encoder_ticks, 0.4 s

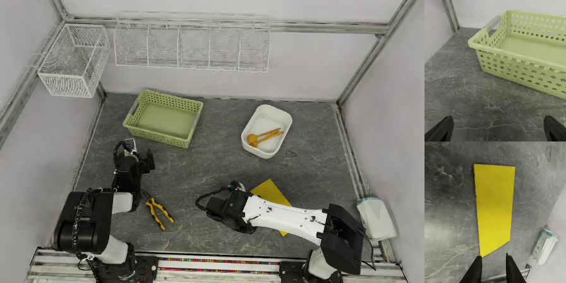R joints 67 97 69 -81 36 37, 179 -133 112, 41 -48 -77, 43 -64 63, 25. L joints 0 90 22 46 -11 -2, 389 331 82, 91 18 -38, 19 -98 -2, 91. Camera -80 37 944, 53 0 -85, 3 -100 2
2808,3154,2830,1129,2452,2465,25,2047,3074,2297,2575,1917,2020,91

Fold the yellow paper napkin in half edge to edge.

done
